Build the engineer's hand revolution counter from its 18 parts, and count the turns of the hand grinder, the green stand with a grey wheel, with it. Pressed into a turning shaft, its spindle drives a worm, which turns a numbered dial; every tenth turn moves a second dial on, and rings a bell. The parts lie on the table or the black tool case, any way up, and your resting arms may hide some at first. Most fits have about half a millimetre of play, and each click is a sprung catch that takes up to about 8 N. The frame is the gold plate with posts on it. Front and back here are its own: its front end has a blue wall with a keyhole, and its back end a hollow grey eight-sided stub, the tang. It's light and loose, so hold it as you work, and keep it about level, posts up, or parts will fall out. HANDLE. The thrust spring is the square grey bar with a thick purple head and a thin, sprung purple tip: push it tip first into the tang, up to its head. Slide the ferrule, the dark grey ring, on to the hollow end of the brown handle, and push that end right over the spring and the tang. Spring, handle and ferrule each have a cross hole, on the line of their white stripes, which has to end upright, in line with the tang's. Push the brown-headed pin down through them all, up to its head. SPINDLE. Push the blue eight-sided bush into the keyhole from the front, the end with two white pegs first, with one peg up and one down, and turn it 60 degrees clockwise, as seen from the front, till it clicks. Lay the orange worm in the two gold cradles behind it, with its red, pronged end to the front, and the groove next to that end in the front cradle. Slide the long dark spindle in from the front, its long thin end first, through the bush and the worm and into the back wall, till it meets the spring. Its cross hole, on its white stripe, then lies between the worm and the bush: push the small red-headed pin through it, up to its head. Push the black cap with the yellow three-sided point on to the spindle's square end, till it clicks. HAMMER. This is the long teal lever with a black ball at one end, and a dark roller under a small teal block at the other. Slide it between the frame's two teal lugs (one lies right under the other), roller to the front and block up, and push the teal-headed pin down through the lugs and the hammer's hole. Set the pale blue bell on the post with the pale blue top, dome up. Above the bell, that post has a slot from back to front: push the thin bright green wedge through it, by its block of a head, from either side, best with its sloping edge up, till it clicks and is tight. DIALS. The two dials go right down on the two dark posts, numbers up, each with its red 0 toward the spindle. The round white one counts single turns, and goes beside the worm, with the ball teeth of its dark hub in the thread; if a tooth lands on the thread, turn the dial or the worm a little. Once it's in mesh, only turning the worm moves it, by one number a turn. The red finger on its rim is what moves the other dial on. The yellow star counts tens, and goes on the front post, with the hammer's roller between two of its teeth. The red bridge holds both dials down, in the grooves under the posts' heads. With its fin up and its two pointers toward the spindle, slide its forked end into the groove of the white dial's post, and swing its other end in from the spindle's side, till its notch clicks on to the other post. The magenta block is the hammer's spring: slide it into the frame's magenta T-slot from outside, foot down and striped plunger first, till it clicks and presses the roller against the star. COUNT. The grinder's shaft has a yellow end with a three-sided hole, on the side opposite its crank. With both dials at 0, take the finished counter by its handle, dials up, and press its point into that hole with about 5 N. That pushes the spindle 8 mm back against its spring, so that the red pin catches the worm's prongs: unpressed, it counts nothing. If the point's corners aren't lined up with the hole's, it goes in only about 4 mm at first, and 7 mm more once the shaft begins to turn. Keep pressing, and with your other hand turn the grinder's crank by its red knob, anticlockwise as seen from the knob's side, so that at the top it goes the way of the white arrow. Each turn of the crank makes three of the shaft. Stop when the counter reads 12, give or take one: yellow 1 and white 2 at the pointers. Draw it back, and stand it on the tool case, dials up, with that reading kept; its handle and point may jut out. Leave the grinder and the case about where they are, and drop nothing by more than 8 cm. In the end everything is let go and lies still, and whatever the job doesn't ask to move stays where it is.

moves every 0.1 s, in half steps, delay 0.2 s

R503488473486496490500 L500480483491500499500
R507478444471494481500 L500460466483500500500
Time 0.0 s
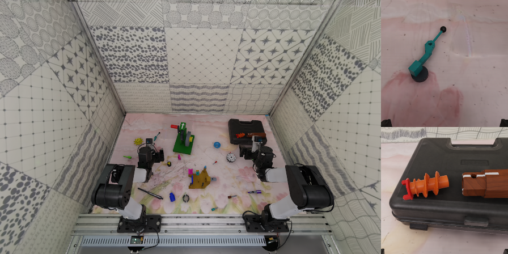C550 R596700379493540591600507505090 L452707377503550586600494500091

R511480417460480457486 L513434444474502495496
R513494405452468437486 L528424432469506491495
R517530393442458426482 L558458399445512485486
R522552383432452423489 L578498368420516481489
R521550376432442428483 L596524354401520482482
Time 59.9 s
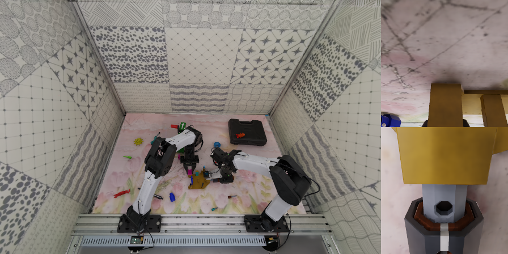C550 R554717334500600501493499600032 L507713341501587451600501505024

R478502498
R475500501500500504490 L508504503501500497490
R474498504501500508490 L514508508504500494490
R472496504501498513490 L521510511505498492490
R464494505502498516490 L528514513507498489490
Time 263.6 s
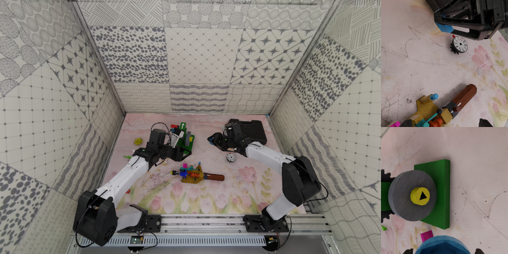C550 R537683377441564550566574484046 L504670353580548536559448438057

R444360438470480580490 L520402514556524457500
R455380442473478564490 L518418513551522466500
R464404450480478548490 L514428510548522473500
R470416456485480538490 L511434507545520477500
R478422464491482531490 L507442508540518481500
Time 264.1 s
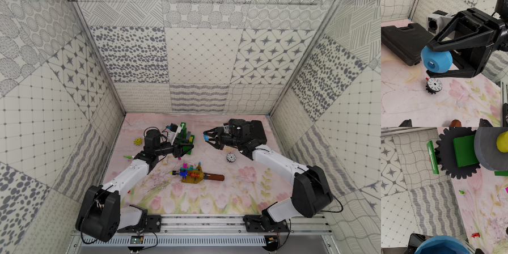C550 R527661368414535537525592470046 L508658357593515533536454419057

R478422465495484527490 L507452508537516484500
R483430472502486521490 L505462507529512487500
R490438478506490515490 L503466503524508491500
R494444485509494512490 L500466500519504493500
R496448489511496511490 L500470500517502494500
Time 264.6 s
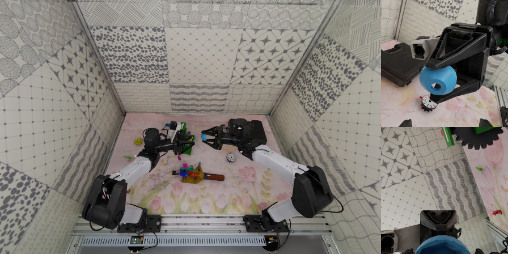C550 R524655365407526527514591461046 L510654359596503526525463411057

R496448489512496510490 L499474503513502495500
R498450488512496508490 L499476503514502497500
R498456490511496507490 L499482503512502498500
R498470494508498505490 L500486504508500499500
R499490498 L501488504506500500500
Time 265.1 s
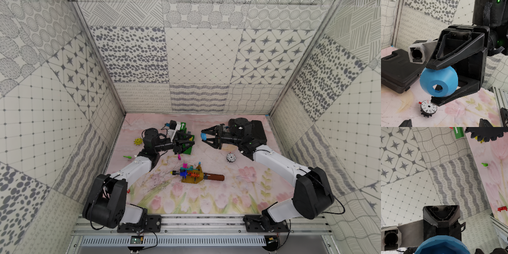C550 R523651364406522526512592463046 L510652358597500525523466409057

R498504501 L501492504
R500510500 L501494502
R500510500
R501510502
R501510502
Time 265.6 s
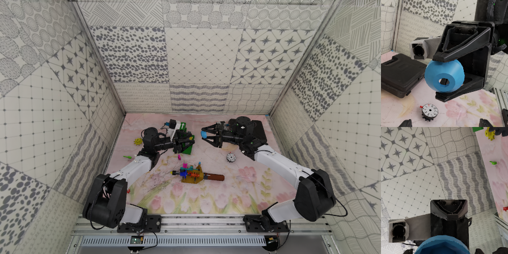C550 R523647363405519526510594467046 L510650359597498524523469408057

R501510502
R501510502
R501510502
R501510502
R500508500
R501508502
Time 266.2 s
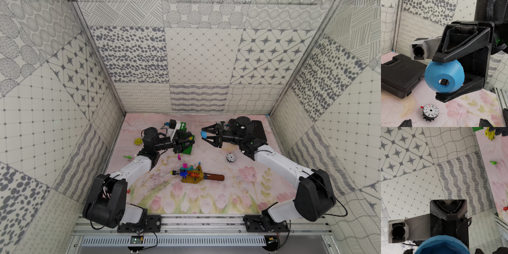C550 R523647363405519526510594467046 L510650359597498524523470407057

R500508500
R501508502
R501508502
R501504502
R501504502
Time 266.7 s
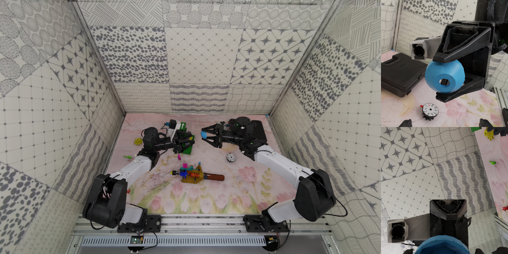C550 R523648363405519526510594466046 L510650359597499524523469408057

hold
L519492510504502499512
L537484518506506498512
L534486517504506499506
L537492514
L536496510
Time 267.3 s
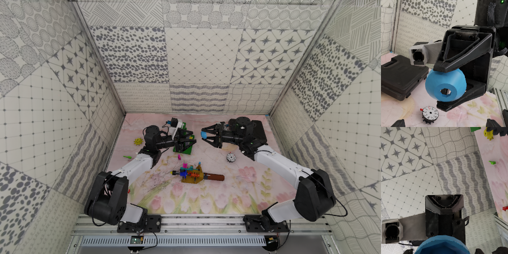C550 R523648363405519526510594466046 L513649360597498523521470407069

L537496512
L534502511
L526504512
L523504510
L521506509
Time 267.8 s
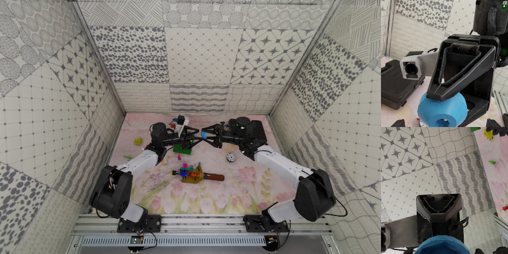C550 R523648363405520526510594466046 L519647362598497521519471406069

L520504507
L520506507
L520506507
L515506505
L510508505
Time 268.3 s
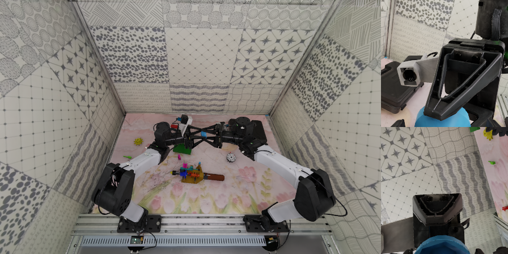C550 R523648363405520526510594466046 L523646363598497521519471406069

L506508504
L505508502
L505508502
L505506502
L504506500
hold
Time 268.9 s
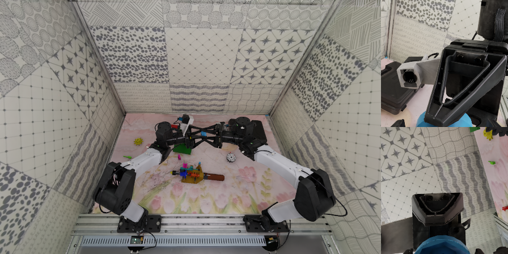C550 R523648363405520526510594466046 L524647363598498522520471406069

hold
L500500500502500499460
L500500500502500499460
L500500500502500499460
L500500500502502499460
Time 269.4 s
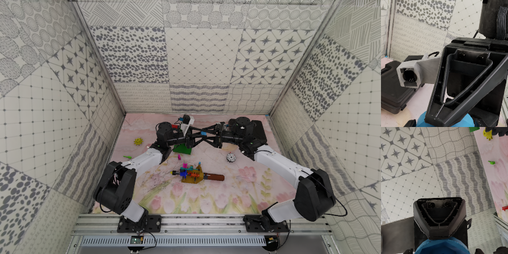C550 R523648363405520526510593466046 L525647364598498522520471407048

L500500500502502499460
L500500500502502499460
hold
hold
hold
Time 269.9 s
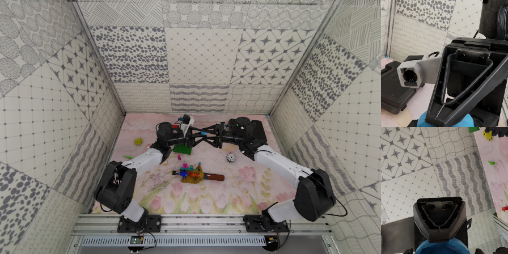C550 R523648363406520526510594466046 L525648364598498522520471406045

hold
R500498500498500501514
R500500500498500501512
R500498500498500501511
hold
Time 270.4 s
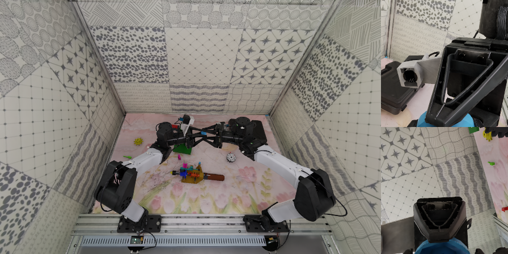C550 R523648363406520526510593466051 L525648364598498522520471406045

L499496498
L499496498
L499532496477490513490
L496568495455480528490
R521498492501498497500 L494582489443474537490
R544492486 L492588484442474544490
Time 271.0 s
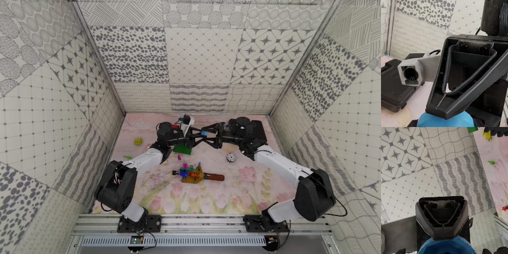C550 R523649363406521526510593464057 L525649364597500523522468408045

R551490472512502493500 L489594483443478547490
R557484463520506486500 L487600482444478549490
R535480450529508480500 L481604477446480555490
R518492446531508473500 L477600472451480557490
R510522447524512467500 L474594471453482567490
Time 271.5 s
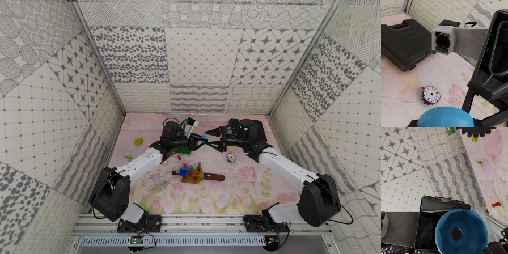C550 R529651359407526527515592464057 L525660362591529531541452423045

R503536447521512464500 L471604468450482577490
R507540452522514462500 L471612468450484583490
R511536455524516461500 L465616464454488586490
R512534459526518460500 L462604463460492581490
R514536463527518460500 L461588466466496575490
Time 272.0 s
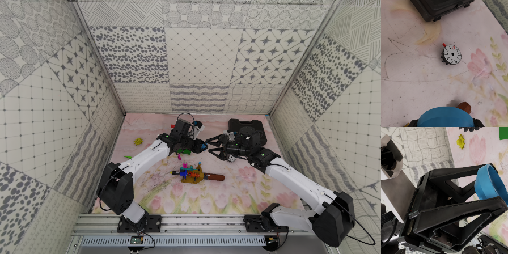C550 R528653348414537534530592476057 L525672360571566527565455438045

R518538468527520460500 L461572466474498566490
R519540471529522459500 L462562467476500561490
R522542474532526454500 L462556467479502557490
R526542477535528450500 L463552469480504555490
R526556473544534436500 L463550469482504554490
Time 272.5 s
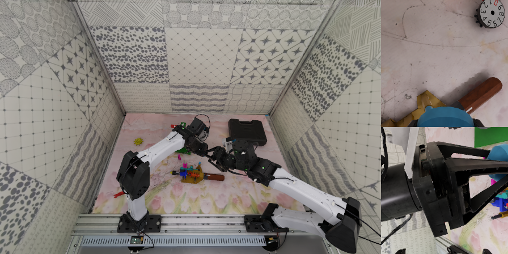C550 R526659337425550544550586488057 L525683358542590515578473444045

R529570470554538424500 L463548469481506552490
R524588472560538415500 L465542470484506549490
R525600486562538410500 L465538470485506544490
R527596505560536415500 L466532472488504541490
R527580513559534424500 L467530474488504537490
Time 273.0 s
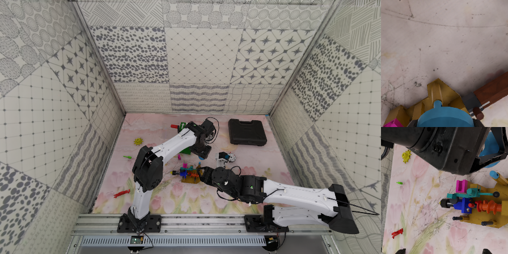C550 R522673324452560564579561503057 L524690357520598508581488442045

R521552522553528441500 L471532479489504532490
R511530524547522454500 L473536480490504530490
R507514525538518466500 L473540480490502525490
R505508524534516472500 L474540478491502521490
R506512521531512473500 L474530478494500517490
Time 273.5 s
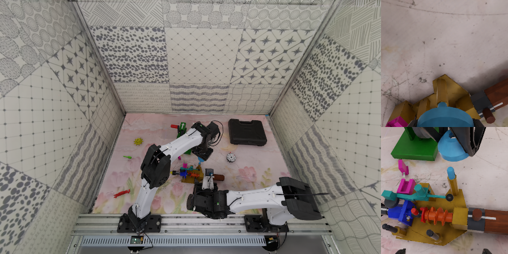C550 R522694323488555583599517504057 L524694356508600505580497440045

R505516519528510472500 L474526478493500515490
R508504514522508479500 L475522480493500515490
R506490511517506487500 L476516481492500514490
R509478507513504495500 L476516481492500514490
R508476505511504496500 L475516480492500514490
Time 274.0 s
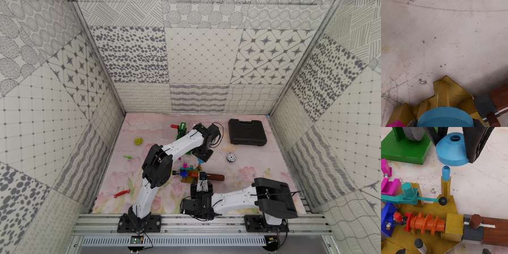C550 R521701326499546589600501500057 L524697356506600504580498440045

R508478505511502496500 L476516481492500514490
R508480503511502496500 L481512484493500511490
R506484504509502496500 L488506490497500508490
R505488502506502498500 L493504494
R503492501 L497504497
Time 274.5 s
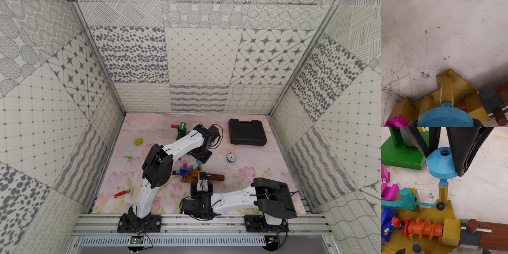C550 R521700326501543590600500499057 L522698354501600502579500439045

R500496500
hold
hold
hold
hold
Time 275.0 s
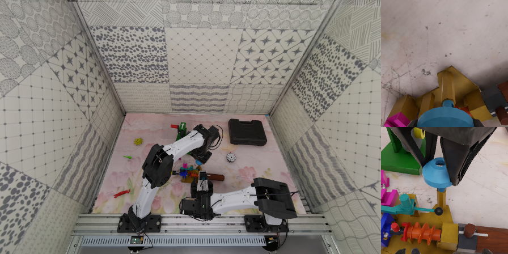C550 R522698326502541591600499498057 L521699353500600502579501439045

L502506499
L502512499
L504512500
L508512503
L508514505501498497490
L508514503
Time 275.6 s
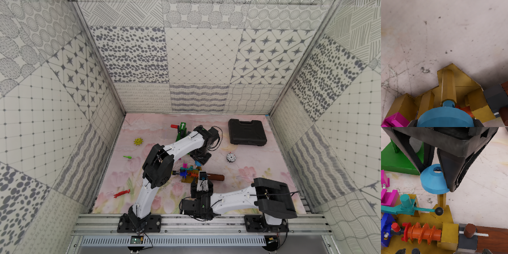C550 R522698326502541591600499498057 L520701352498600500579501439045

L508512503
L507510506
L507504506
L506502504
L506500504
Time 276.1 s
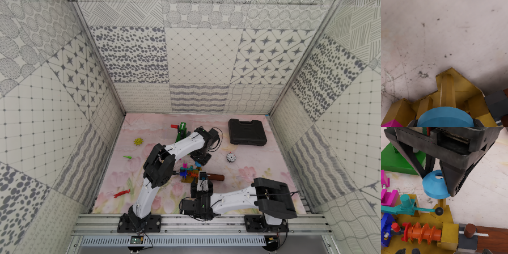C550 R522698326502541591600499498057 L520703352498600500579502439045

L506500504
L506500504
L506498504
L505498502
L503498503
L503500501
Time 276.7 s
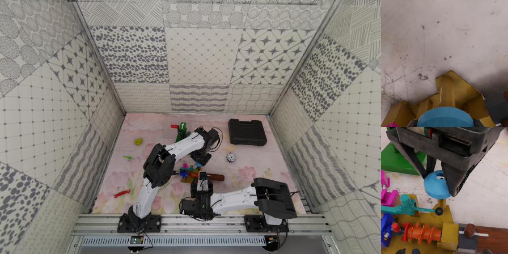C550 R522698326502541591600499498057 L521703353499600501580501439045

hold
hold
hold
hold
L502500499
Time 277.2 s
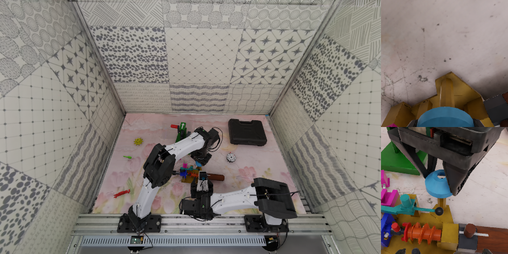C550 R522698326502541591600499498057 L521703353499600501580501440045

L503502501
L503504501
L503506501
L503506501
L501508502
L501512502
L500518500
L500520500
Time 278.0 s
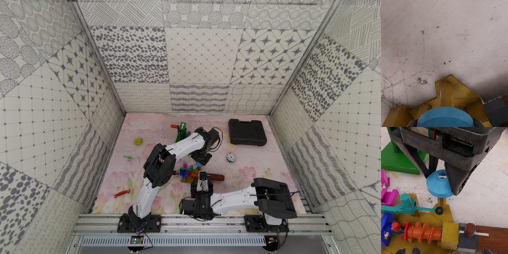C550 R521698326502541591600499498057 L521704353499600501580501440045

L501524502
L503522503
L503520503
L501514504
L501508504
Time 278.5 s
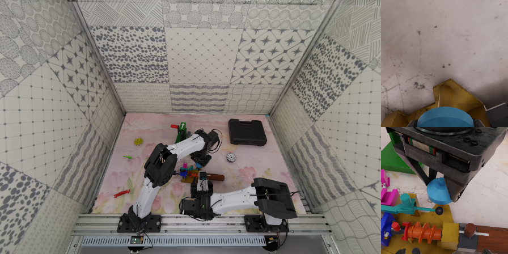C550 R521698326502541591600499498057 L521708353499600500580501440045

L501504504
L501504504
L501504504
L501504504
L501502502
L501502502
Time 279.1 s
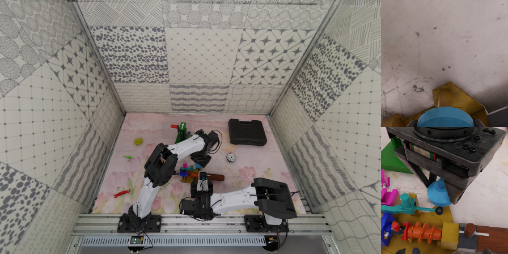C550 R521698326502541591600499498057 L521709353499600500580501440045

hold
hold
hold
L501500502499500498515
L501500502499500498515
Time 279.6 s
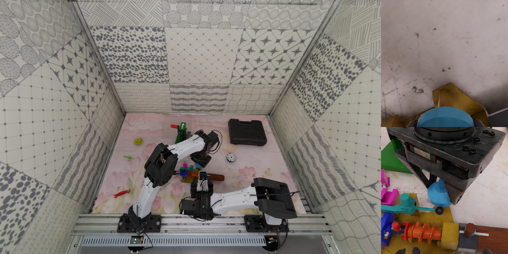C550 R521698326502541591600499498057 L521709353499600501580501440045

L501500502499500498514
hold
L496500495
L496500495
L496500495
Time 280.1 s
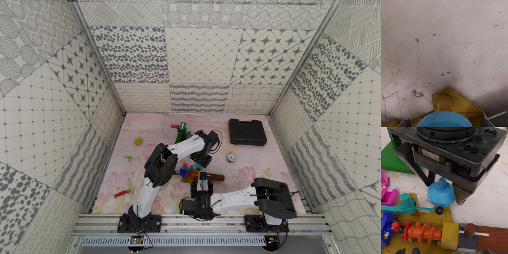C550 R521698326502541591600499498057 L522709354501600502580501440059

L496500495
L495476491497500503500
L489452489496498506500
L481428488497490503500
L473412491500480500500
L442404477502464499496
L420384470503452497500
L396372469507440495493
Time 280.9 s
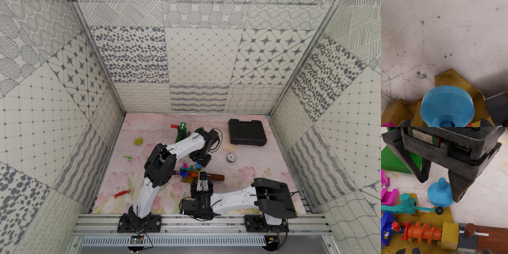C550 R521698326502541591600499498057 L519704351497600498582502443058

L380376466505432496495
R536512521470510505506 L369396466502426499493
R569524542440518512506 L364412468500422500495
R602520566420528520510 L358430475500420500492
R620514572414532522507 L356440482500418500494
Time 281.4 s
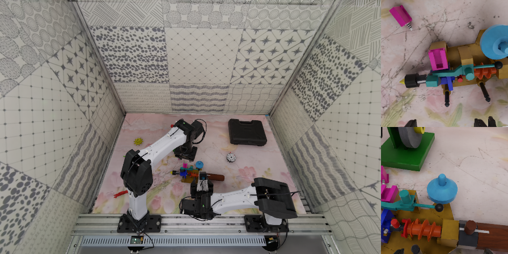C550 R523699327503547588600500497061 L499683347499600500597501477048

R618518562412528523511 L352456492502416499492
R614524551408524522508 L353468502504416499495
R605516552409524526506 L353490513504416499492
R595504554415526530500 L357504522506418500494
R577504544427520528500 L363524533506422500500
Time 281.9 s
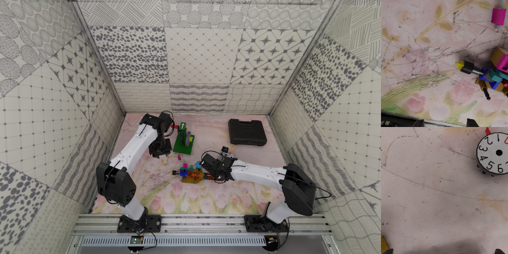C550 R549699347515585551593506463077 L468675347500600499595500532036

R565518529434514523500 L368534546511424500500
R549522509444508517500 L374548557511428500500
R538514505454506515500 L377562566511430500500
R531508509464506514500 L387574569509436501500
R532506518471508513500 L392578571510438503500
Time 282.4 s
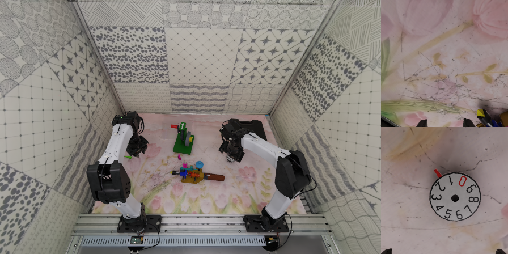C550 R565698362508599514582502443078 L439682353500600499565501576032

R521506509480504510500 L412570566508450503500
R509508496485500506500 L426560558508458503500
R501506487489496504500 L444540549508468505500
R498506490493498503500 L451522546511472507500
R498506494494498502500 L458512542511478507500
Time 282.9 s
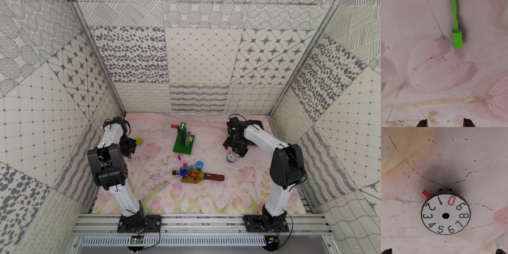C550 R570698366503600502578499438078 L421700361502600496536503593032

R499506496 L459512537508480505500
R499506496 L470506528508484505500
R499504498 L480496520506490504500
L487488516506494504500
L490486512506496504500
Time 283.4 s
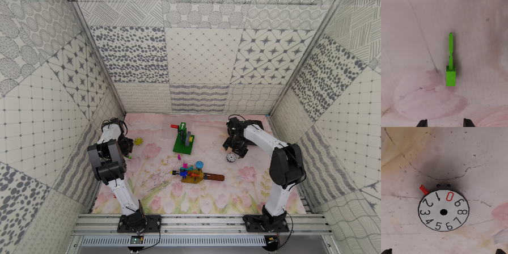C550 R570699365502600500579498439078 L415706366501600497525502597032

L489488511506496504500
L491488510506496504500
L491488510504496505500
L492488507503496503500
L493492505
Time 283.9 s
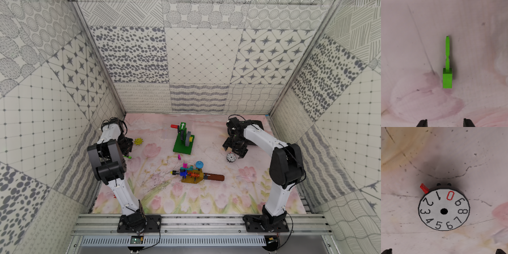C550 R570699365502600499579498439078 L415706367501600499524501597032

L496498500
L499500496
hold
hold
R505522507 L493520498498504501500
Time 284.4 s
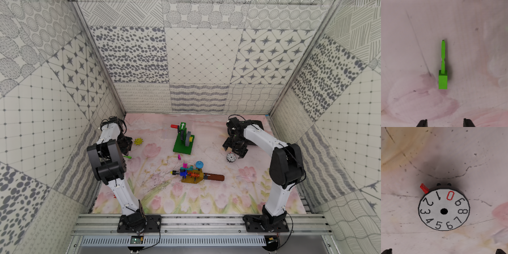C550 R570699365502600499579498439078 L414705368500600500522500597032

R511542511498500501500 L489542498498508501500
R510542509 L489542498497508499500
R510548505 L494554496495508498500
R506546504 L499554496497506499500
R503544503 L503552497497506499500
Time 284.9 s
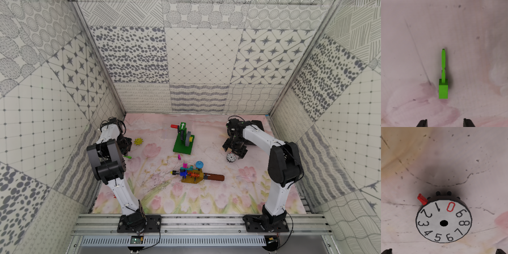C550 R571703366502600498579497439078 L412708368499600501523500597032

R503542503 L503548497
R503536503 L502542499
R503530503 L501538497
R503526503 L503534497
R503526501 L502534495
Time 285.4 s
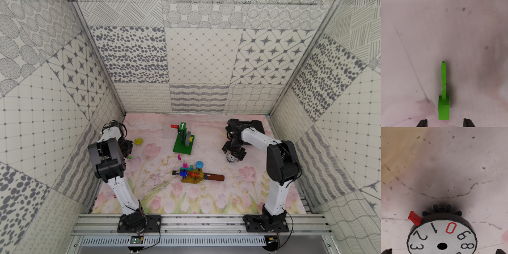C550 R571709366502600498580497439078 L412714369499600501524500597032

R504528500 L504536494497504497500
R506528498 L503538492497504497500
R505522496 L503532492495504498500
R506516498 L505524492495504498500
R504512499 L506520493
